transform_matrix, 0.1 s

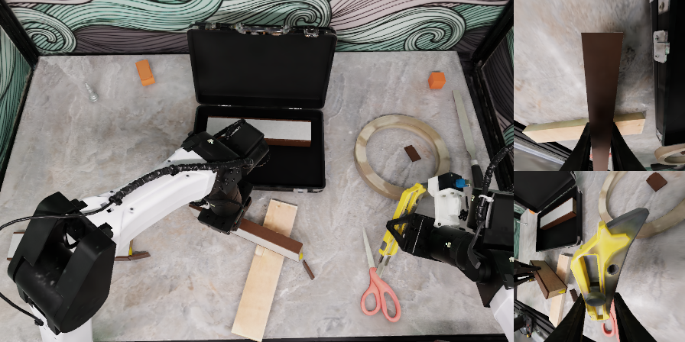R 245 -258 114, 52 39 -76, -4 -87 -48, 36. L 278 52 65, -4 -10 -99, 90 -44 1, 22. Camera -1 7 840, 45 0 -89, 0 -100 0
right matrix: 0.853 -0.040 0.521 0.245 -0.282 -0.875 0.394 -0.258 0.439 -0.483 -0.758 0.114; gripper: 0.036
left matrix: 0.439 0.897 -0.041 0.278 0.891 -0.441 -0.103 0.052 -0.111 0.009 -0.994 0.065; gripper: 0.022

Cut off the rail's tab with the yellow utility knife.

right matrix: 0.923 -0.115 0.366 0.233 -0.213 -0.947 0.240 -0.286 0.319 -0.300 -0.899 0.107; gripper: 0.000
left matrix: 0.438 0.898 -0.040 0.278 0.893 -0.440 -0.090 0.054 -0.099 0.003 -0.995 0.062; gripper: 0.000
